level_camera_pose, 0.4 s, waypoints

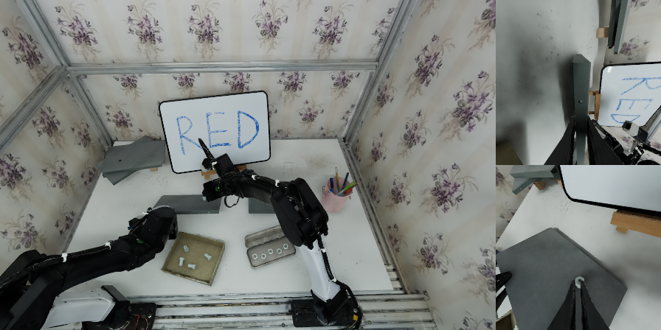R -156 786 536, -64 72 27, 69 38 62, 5. L -264 779 445, -2 55 84, -1 -84 55, 12. Camera 863, 0 76 65, 100 0 0
R461697384436572527569538562005 L434695361498555584499416555012

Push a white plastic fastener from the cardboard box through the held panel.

R459700385435571528569539562004 L434695361498555584499416554000
